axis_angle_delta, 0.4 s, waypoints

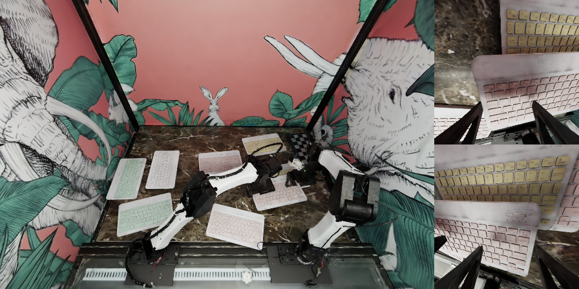R 283 -325 75, -3 23 -97, 17 -96 -23, 80. L 244 -153 65, 4 -23 -97, 20 -95 24, 78. Camera -132 60 869, 64 -1 -77, 0 -100 1

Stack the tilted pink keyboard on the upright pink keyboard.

right position: 3.6 7.2 0.4; rotation: 0.94 0.12 -0.31 8.9
left position: 4.6 2.1 3.4; rotation: -0.82 -0.38 -0.44 11.4; gripper: 7.8
